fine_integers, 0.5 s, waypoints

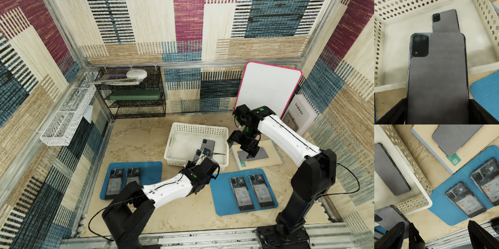R 324 -197 182, 2 9 -100, -69 -72 -8, 85. L 305 -4 102, 66 -16 -73, -44 -87 -21, 76. Camera -72 88 879, 65 -7 -76, -14 -99 -2
32361,-19675,18168,-28272,11354,207,8515,30501,-382,10178,-27912,7824,-11331,7636

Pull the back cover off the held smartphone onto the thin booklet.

29689,-7492,21951,-27039,7186,253,9054,25958,1026,12815,-25009,9558,-16090,5964
